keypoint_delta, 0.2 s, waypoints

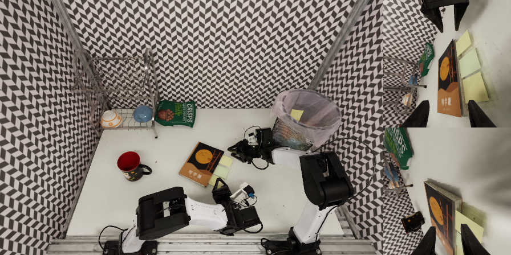R 188 814 515, -71 60 37, 51 80 -31, 30. L 119 791 342, -5 32 95, 42 87 -27, 45. Camera 877, 0 77 63, 100 1 0

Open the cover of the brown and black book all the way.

R500500501501499500496493504 L502498499504505497498498500
